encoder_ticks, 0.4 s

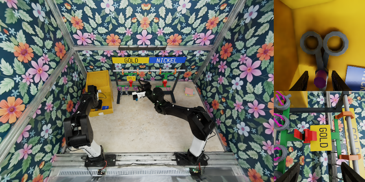R joints 38 105 67 42 1 -89, 445 39 281, 80 60 6, -4 -4 100, 71. L joints 9 93 70 -46 -8 7, 359 387 112, 31 20 -93, 9 -98 -18, 38. Camera -117 68 886, 63 -1 -77, -1 -100 0
2483,3244,2809,2529,2059,1031,71,2151,3110,2841,1526,1963,2125,38

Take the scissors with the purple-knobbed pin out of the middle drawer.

2483,3244,2809,2529,2059,1031,72,2151,3110,2824,1541,1965,2125,38
